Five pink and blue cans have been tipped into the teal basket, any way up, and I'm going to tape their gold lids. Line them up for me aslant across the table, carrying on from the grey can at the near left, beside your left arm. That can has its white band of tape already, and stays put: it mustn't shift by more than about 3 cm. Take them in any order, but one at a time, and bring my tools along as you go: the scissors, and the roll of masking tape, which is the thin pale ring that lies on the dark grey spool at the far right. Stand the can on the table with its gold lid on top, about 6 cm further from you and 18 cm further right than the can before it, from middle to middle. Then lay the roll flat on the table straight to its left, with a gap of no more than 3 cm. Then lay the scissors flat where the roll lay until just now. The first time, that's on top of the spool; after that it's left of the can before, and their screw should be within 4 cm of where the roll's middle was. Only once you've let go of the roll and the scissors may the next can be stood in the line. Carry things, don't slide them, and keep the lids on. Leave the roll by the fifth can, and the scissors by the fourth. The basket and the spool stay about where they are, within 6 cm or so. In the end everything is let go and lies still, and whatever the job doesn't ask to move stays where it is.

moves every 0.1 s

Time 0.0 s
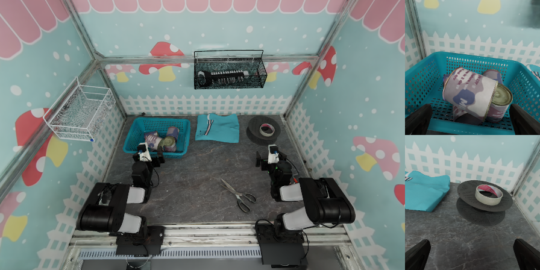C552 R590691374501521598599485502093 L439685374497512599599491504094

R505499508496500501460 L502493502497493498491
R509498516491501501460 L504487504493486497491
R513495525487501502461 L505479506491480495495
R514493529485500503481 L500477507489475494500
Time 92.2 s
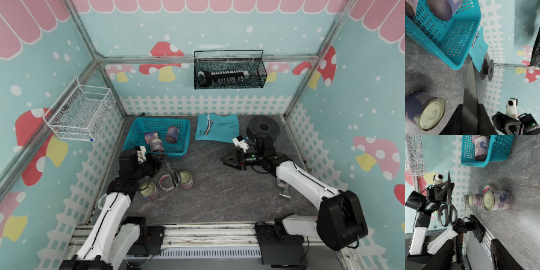C552 R528669346407536511537592512040 L460672353553546571538412528017

R530503494508496485500 L469529475487511518490
R533505494508496484500 L469528473487512518490
R532504494508496485500 L471524475488511516490
R533503494508496485500 L471522475489511515490
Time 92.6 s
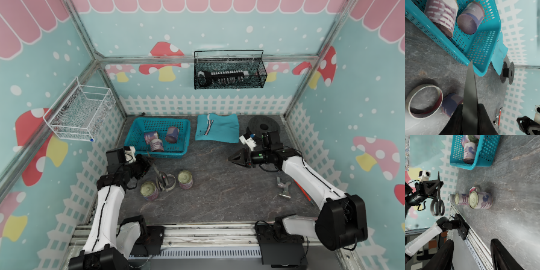C552 R537669348413547514549584523040 L446676350544560567555423533017

R533503493508496484500 L471522474488512515490
R531502493508497485500 L473521475489511514490
R533501493509497484500 L472521475489511515490
R536500493509496483500 L471522475488510517490
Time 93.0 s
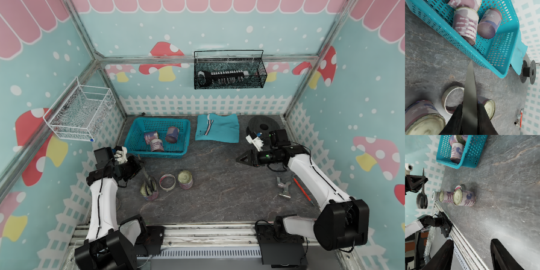C552 R547671348421558519561573533040 L434679347535571561569436534017

R531499494508497485500 L475521477488509514490
R534499494509497484500 L473523477487509516490
R537501493510496483500 L471525476486509518490
R530499493507497486500 L478522478487507514490
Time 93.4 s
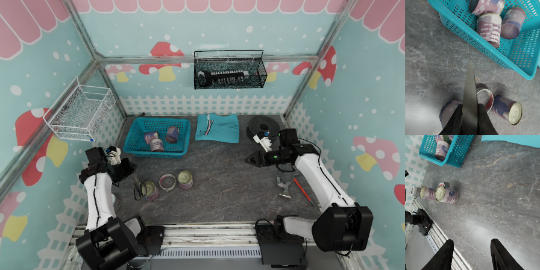C552 R558671349431567527571557542040 L423683345523580555581453535017

R532498495508497485500 L477526478486507515490
R534498494509496484500 L475529478485507516490
R528497494507497487500 L481526480487506512490
R530497495508497487500 L484534482487506513490
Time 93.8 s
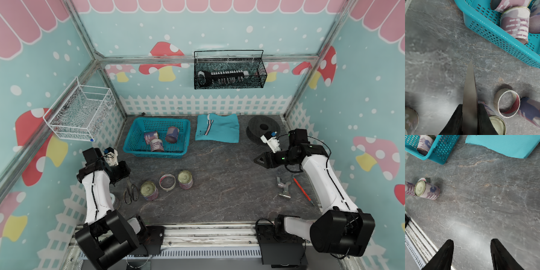C552 R568672350441573534577541548040 L415688342510587549589470534017

R531497495509497486500 L487543484487507515490
R528497495507498488500 L491545484487506512490
R527497495507498488500 L495550486486505511490
R525498494506497488500 L496550490487505512490
